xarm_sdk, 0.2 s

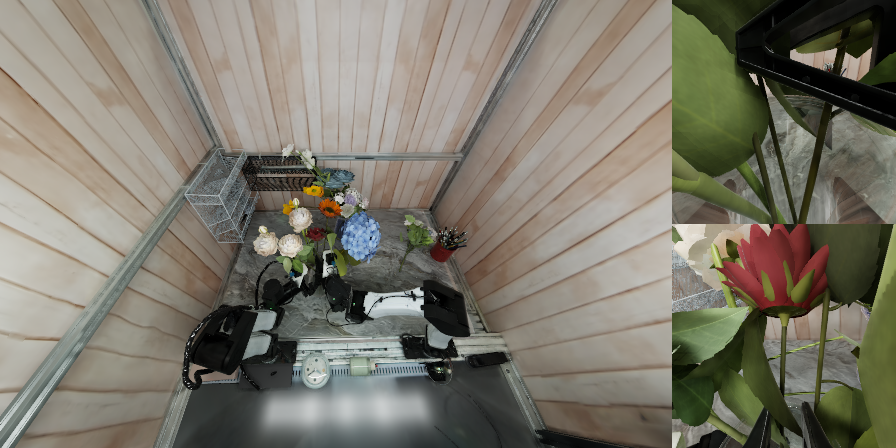R 263 110 248, 93 36 -5, 35 -91 -21, 20. L 250 125 165, 57 -82 0, -82 -57 0, 67. Camera -110 63 897, 64 -2 -77, -3 -100 1
right.set_servo_cartesian([263.3, 109.6, 248.2, -103.7, -77.3, -55.3])
right.set_gripper_position(177)
left.set_servo_cartesian([249.9, 125.3, 164.9, -57.6, -89.8, -177.9])
left.set_gripper_position(608)

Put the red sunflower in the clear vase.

right.set_servo_cartesian([220.4, 81.4, 253.7, -105.0, -78.1, -55.8])
right.set_gripper_position(189)
left.set_servo_cartesian([250.0, 125.3, 165.1, -51.3, -89.7, -184.2])
left.set_gripper_position(238)
